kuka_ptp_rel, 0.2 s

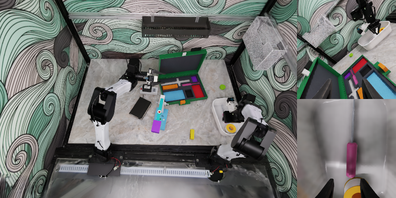R joints -29 84 48 -45 -6 -30, 239 -418 50, 19 1 -98, 3 -100 0, 41. L joints -20 115 79 21 71 57, 406 -13 231, -3 -100 -8, -74 8 -67, 45. Camera -159 45 956, 50 3 -86, 3 -100 -1

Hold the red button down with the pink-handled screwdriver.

R: PTP_REL {A1 -0.03, A2 -0.12, A3 -0.24, A4 0.25, A5 0.03, A6 -0.14}
R: GRIP(41.3)
L: GRIP(45.7)
